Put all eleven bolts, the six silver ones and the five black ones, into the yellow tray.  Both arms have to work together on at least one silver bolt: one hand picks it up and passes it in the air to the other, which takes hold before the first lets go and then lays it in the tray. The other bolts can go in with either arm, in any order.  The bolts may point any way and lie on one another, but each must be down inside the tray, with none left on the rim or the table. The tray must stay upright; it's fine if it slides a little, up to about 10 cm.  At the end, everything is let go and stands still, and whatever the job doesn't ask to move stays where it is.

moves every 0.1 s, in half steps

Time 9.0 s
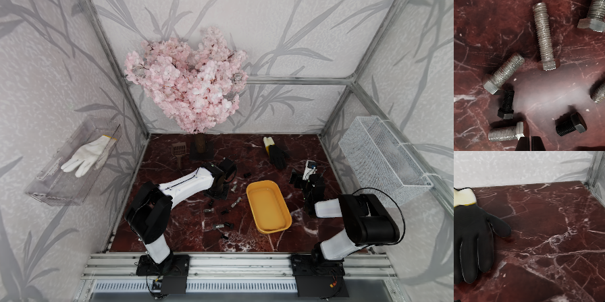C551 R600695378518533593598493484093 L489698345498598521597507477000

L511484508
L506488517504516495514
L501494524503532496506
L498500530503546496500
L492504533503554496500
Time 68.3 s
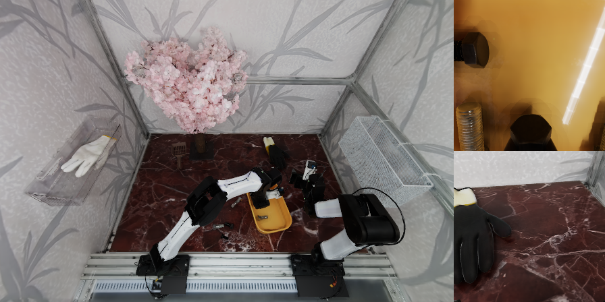C551 R600695378518533593598493484093 L541714344515599504523501403013

L516514510504504495490
L515514508504504495490
L513508507504504495490
L514502506504504495490
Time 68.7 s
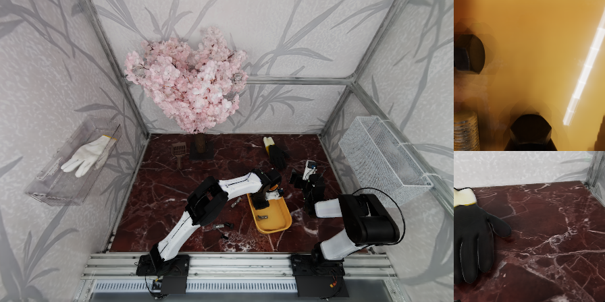C551 R600695378518533593598493484093 L541716344515599504523501403013

L515498508504504495490
L515498508504504495490
L513498507504504495490
L513496507503504496490
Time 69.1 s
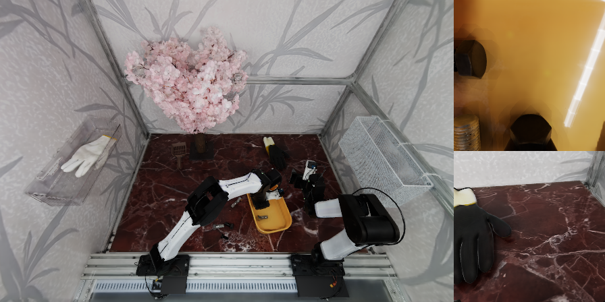C551 R600695378518533593598493484093 L541716345516599505523501403013

L510496506
L509496504
L506496504
L504496503
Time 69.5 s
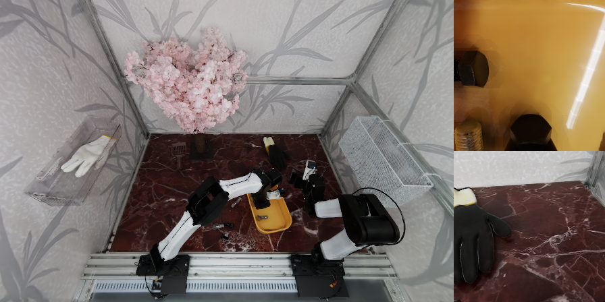C551 R600695378518533593598493484093 L542716345517598505521502402013

hold
hold
L500462500502496499514
L497426499502494499512
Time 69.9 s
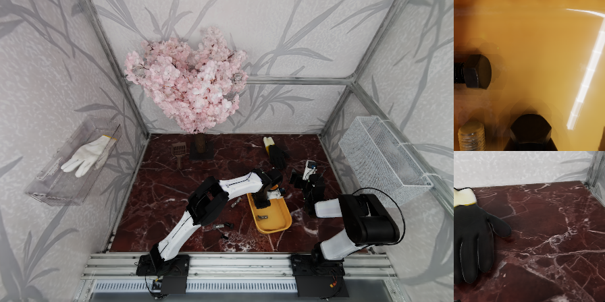C551 R600695378518533593598493484093 L543714346517598506521502402019

L488390499504482494510
L475362499504470491500
L438356498505460488500
L413358502509456486500
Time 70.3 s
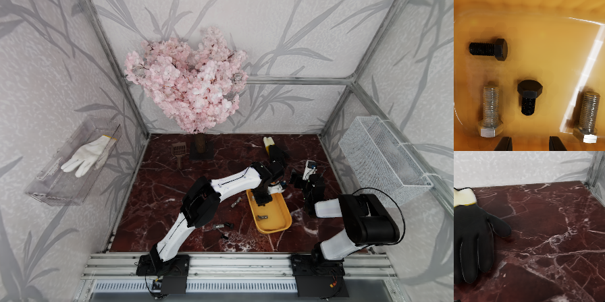C551 R600695378518533593598493484093 L540699344520597509530502405025

L395398502507458487500
L388440510506458490500
L395476514505462493500
L408508514507464492517
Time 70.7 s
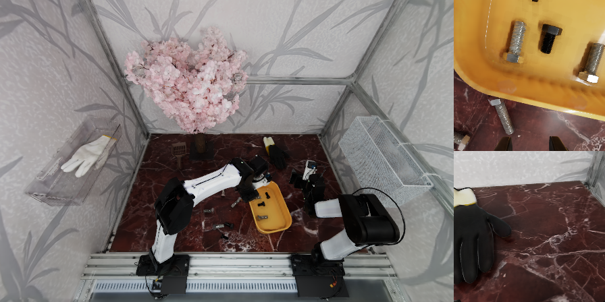C551 R600695378518533593598493484093 L523690343521597513546502411028

L422520515510466488517
L434524516512468485510
L461510520512474485500
L482508523514478484500
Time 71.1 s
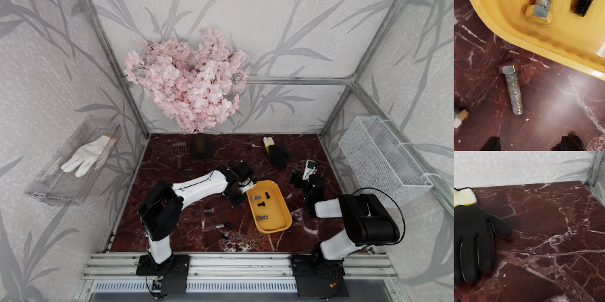C551 R600695378518533593598493484093 L512697342521596516556502417041

L496510522512480485500
L493518517511480487500
L490516516511480490500
L491510518511480490500
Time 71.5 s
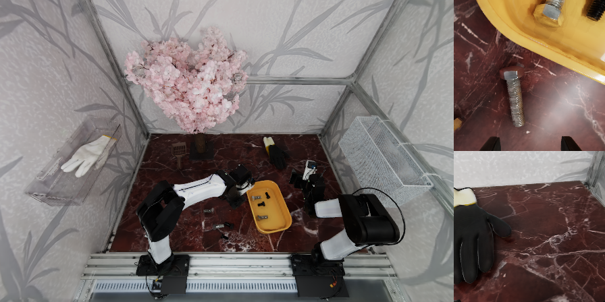C551 R600695378518533593598493484093 L512702342523595519561502420041

L491502518511482490500
L490502516509484491500
L489500514509486491500
L489502514507486492500
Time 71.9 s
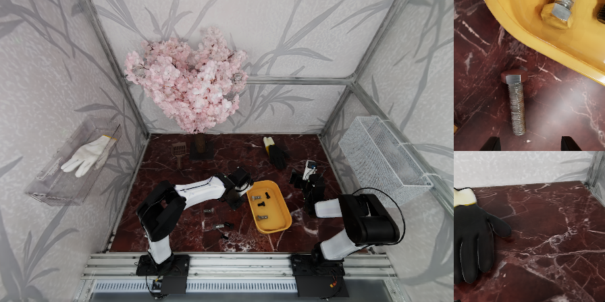C551 R600695378518533593598493484093 L512705343524595521563501423041

L489500514508486494500
L489496514508486494500
L489492513506488495500
L489492510506490495500
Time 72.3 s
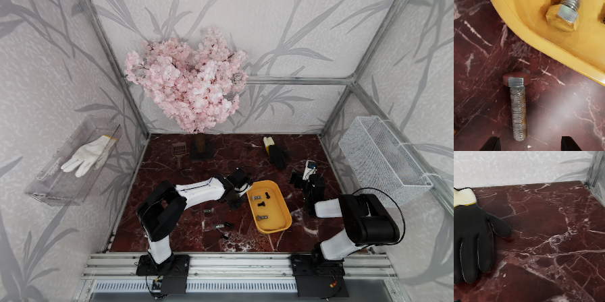C551 R600695378518533593598493484093 L512706343525594523565501424041

L489490510504490495500
L488490508505490497500
L487488509505492497500
L488488508505492497500
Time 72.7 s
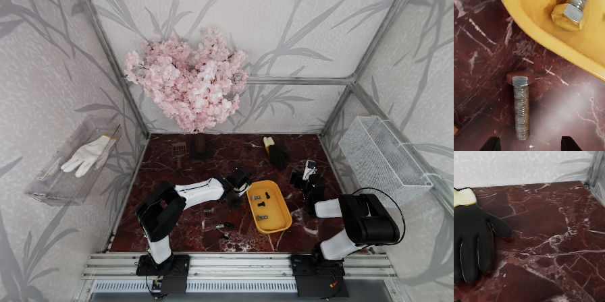C551 R600695378518533593598493484093 L511706343524594524567502426041

L495488507505496497500
L500494504
hold
L499504498
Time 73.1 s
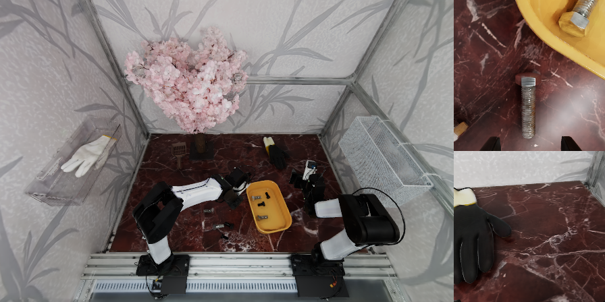C551 R600695378518533593598493484093 L510705344525593527568502427041

hold
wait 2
L503520501
L505536504
L507548505
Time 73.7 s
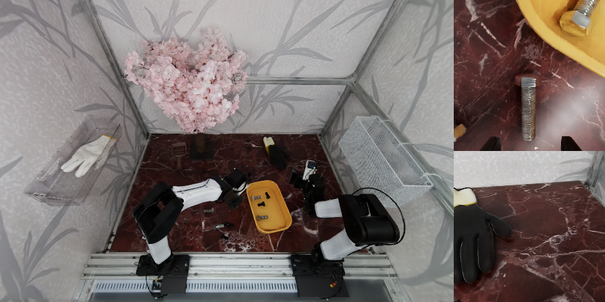C551 R600695378518533593598493484093 L510706345526593527568502427041

L509552509
L509550509
L508542507
L508536507
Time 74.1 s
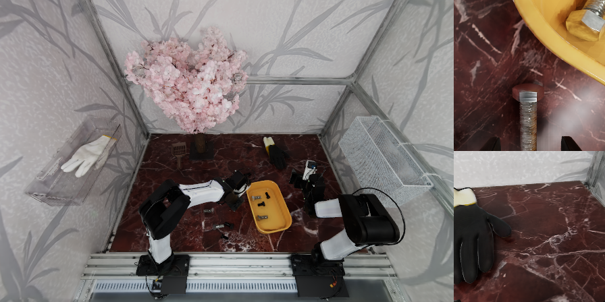C551 R600695378518533593598493484093 L512712346526593527568502427041

L505536506
L504532503
L503532501
L504530503
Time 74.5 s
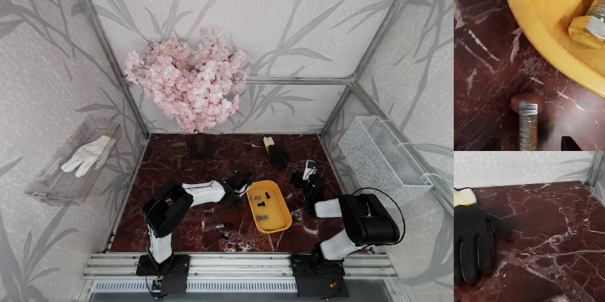C551 R600695378518533593598493484093 L513714347527592528568502427041

L504528503
L504526503496500505500
L503520501
L504516503
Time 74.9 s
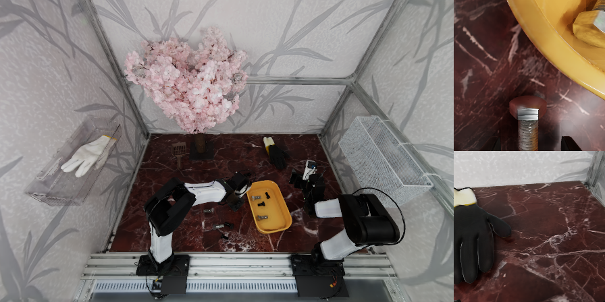C551 R600695378518533593598493484093 L513715346526593527568502427041

L504512503
L504512503
L505510504
L505504504
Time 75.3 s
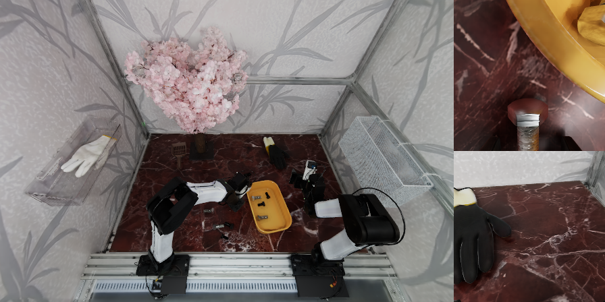C551 R600695378518533593598493484093 L513717346525593526568502427041

L504500503
hold
hold
L500500500500500500487
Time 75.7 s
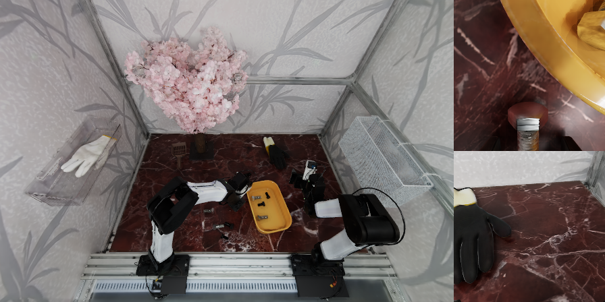C551 R600695378518533593598493484093 L513717347525593526568502427041

L500500500500500500487
L500500500500500500492
hold
hold
hold
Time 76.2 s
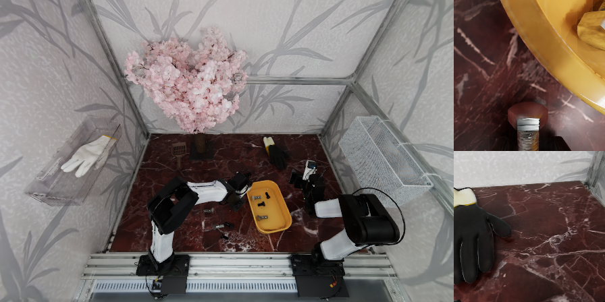C551 R600695378518533593598493484093 L513717347525593526568502427029

L500500500500500500471
L500500500500500500471
L500500500500500500488
L500500500499500498488
L500500500499502498488
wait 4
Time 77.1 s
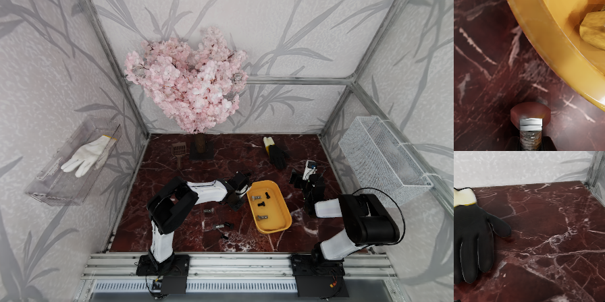C551 R600695378518533593598493484093 L513717347525593526568502427013

hold
hold
hold
hold
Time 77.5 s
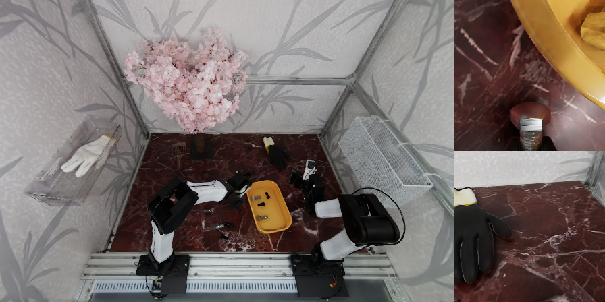C551 R600695378518533593598493484093 L513717347525593526568502427013

hold
hold
hold
L499460498
L499420498
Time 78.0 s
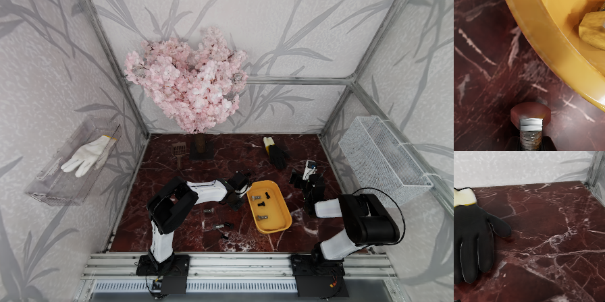C551 R600695378518533593598493484093 L513717347525593526568502426013

L489376497497496499490
L482340496500492496490
L491332482497488495490
L500348464492484497490
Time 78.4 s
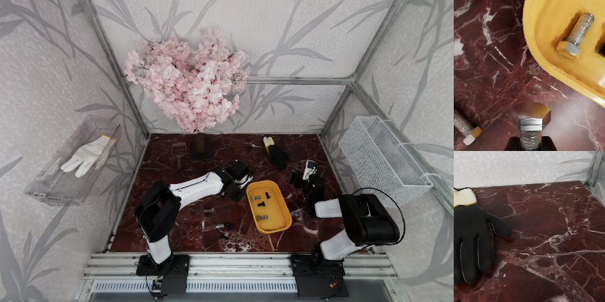C551 R600695378518533593598493484093 L513698348527592527569501427013

L527404452487484500490
L547452442485484501490
L563484438486486503490
L548500457488486506490
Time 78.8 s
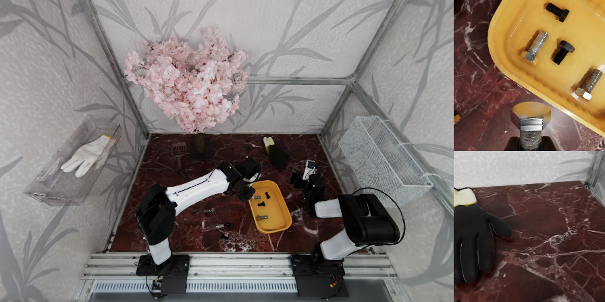C551 R600695378518533593598493484093 L522685341529593524572496430013

L552506469491484505490
L557502471492482502490
L571496472496480500490
L558496477497484499490
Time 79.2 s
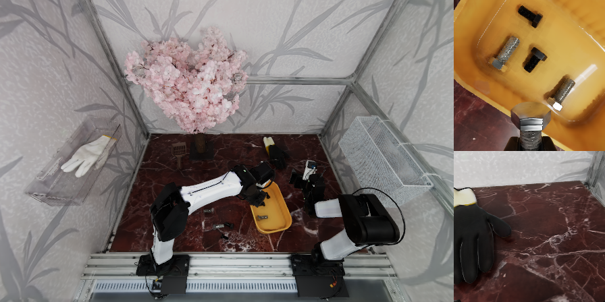C551 R600695378518533593598493484093 L533687337528594521575493434013

L559502474497484499490
L558510477496482502490
L572514479498482501490
L555512485498484501490
